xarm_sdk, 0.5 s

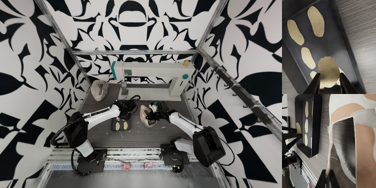R 228 -119 96, 17 70 -69, 13 -71 -69, 5. L 258 71 78, 24 9 -97, -35 -92 -17, 32. Camera -71 -41 802, 62 -5 -78, -7 -100 1
right.set_servo_cartesian([228.4, -118.9, 96.4, -135.1, -12.2, -1.8])
right.set_gripper_position(48)
left.set_servo_cartesian([258.0, 71.0, 78.0, -169.8, -11.0, -22.5])
left.set_gripper_position(302)

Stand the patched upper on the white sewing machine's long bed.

right.set_servo_cartesian([253.1, -108.6, 101.3, -133.7, -12.3, -32.2])
right.set_gripper_position(0)
left.set_servo_cartesian([234.6, 54.8, 108.1, -157.4, -22.8, -47.3])
left.set_gripper_position(241)
